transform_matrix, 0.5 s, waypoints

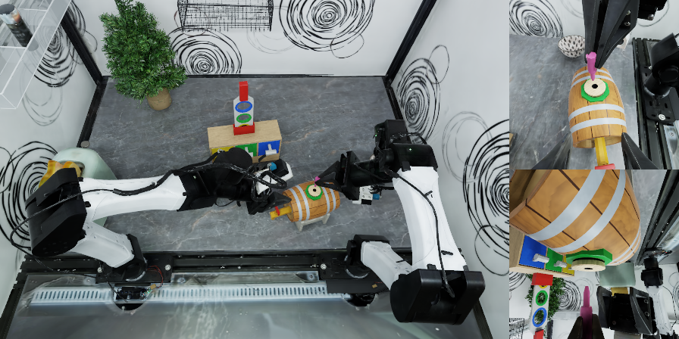R 165 -189 210, 21 73 -65, -95 30 2, 10. L 148 -96 184, 15 -85 -51, -98 -19 4, 45. Camera -199 -8 881, 51 -2 -86, -2 -100 1
right matrix: -0.206 -0.955 0.214 0.165 -0.617 0.296 0.729 -0.189 -0.759 0.018 -0.650 0.210; gripper: 0.010
left matrix: 0.129 -0.981 0.148 0.148 -0.498 -0.193 -0.845 -0.096 0.857 0.035 -0.514 0.184; gripper: 0.045

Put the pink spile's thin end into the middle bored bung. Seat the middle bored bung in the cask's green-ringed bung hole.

right matrix: -0.201 -0.956 0.216 0.163 -0.619 0.295 0.728 -0.191 -0.759 0.012 -0.651 0.197; gripper: 0.000
left matrix: 0.130 -0.980 0.150 0.148 -0.497 -0.195 -0.845 -0.096 0.858 0.035 -0.513 0.184; gripper: 0.046
